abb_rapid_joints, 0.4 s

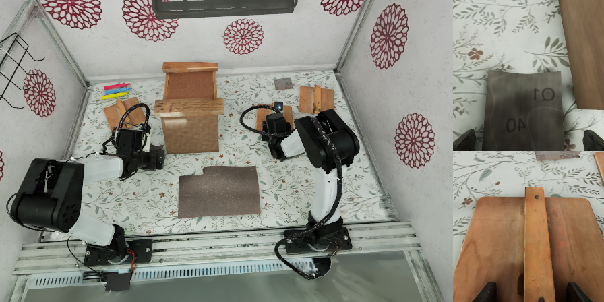R joints 15 113 41 35 19 13, 445 -239 19, 84 -12 -54, -13 -99 1, 55. L joints -12 87 32 2 -1 -2, 331 232 27, 59 -12 -80, -19 -98 1, 86. Camera -186 -29 861, 53 -2 -85, -6 -100 -2
T_ROB_R: MoveAbsJ [15.1,113.4,41.5,35.0,19.4,13.1], vmax, fine, tool0;
T_ROB_R: g_MoveTo 55.0;
T_ROB_L: MoveAbsJ [-12.4,87.4,31.8,1.8,-1.2,-1.9], vmax, fine, tool0;
T_ROB_L: g_MoveTo 85.7;

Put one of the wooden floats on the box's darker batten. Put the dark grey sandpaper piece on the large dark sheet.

T_ROB_R: MoveAbsJ [14.6,114.4,41.3,38.0,19.1,12.7], vmax, fine, tool0;
T_ROB_R: g_MoveTo 55.1;
T_ROB_L: MoveAbsJ [-11.8,88.1,29.7,4.8,-1.1,-0.9], vmax, fine, tool0;
T_ROB_L: g_MoveTo 84.9;
